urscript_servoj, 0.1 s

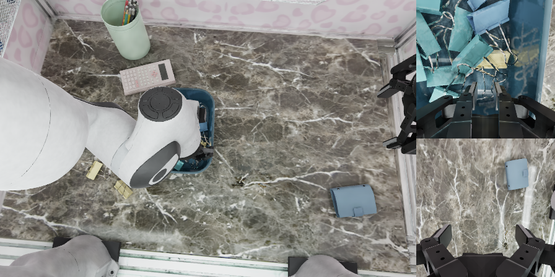R joints 1 -40 -1 -153 0 113 44, 335 -305 313, 1 1 -100, -100 -2 -1, 85. L joints -2 11 -34 -158 -1 168 -78, 295 52 36, -5 -10 -99, -3 -99 10, 23. Camera 147 -3 754, 28 2 -96, 8 -100 0
servoj([0.0145, -0.7028, -0.0121, -2.6712, 0.0011, 1.9765, 0.7682]) # right
rq_move(0) # right
servoj([-0.0268, 0.1962, -0.6012, -2.7627, -0.0137, 2.9390, -1.3638]) # left
rq_move(186) # left

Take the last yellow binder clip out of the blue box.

servoj([-0.0610, 0.2409, -0.5622, -2.7373, 0.0342, 2.9430, -1.4166]) # left
